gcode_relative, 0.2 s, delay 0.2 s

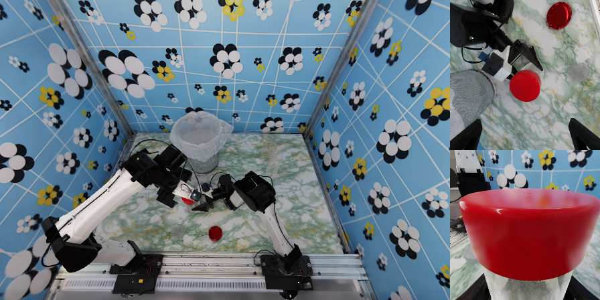R 248 98 53, -31 95 -4, 95 31 -2, 67. L 212 110 242, 19 -22 -96, -86 43 -27, 92. Camera -112 -57 887, 63 0 -78, 1 -100 0

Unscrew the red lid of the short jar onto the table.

T1 G91 G1 X-0.3 Y-0.8 Z-0.2 A-1.4 B-3.5 C-0.6 S47.5
T2 G91 G1 X2.0 Y-0.5 Z-9.6 A0.1 B0.3 C-0.2 S92.4
